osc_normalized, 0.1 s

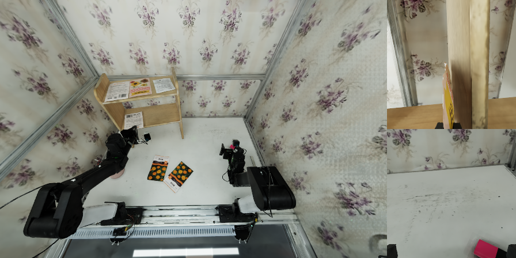R 363 -317 114, 97 -9 -22, -10 -99 -3, 90. L 424 283 236, 99 -4 -11, -11 0 -99, 4. Camera -61 -62 796, 64 -2 -76, -2 -100 1

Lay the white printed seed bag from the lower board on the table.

[0.000, 0.000, 0.000, 0.000, 0.000, 0.000, -1.00, 0.000, 0.000, 0.000, 0.000, 0.000, 0.000, 1.00]
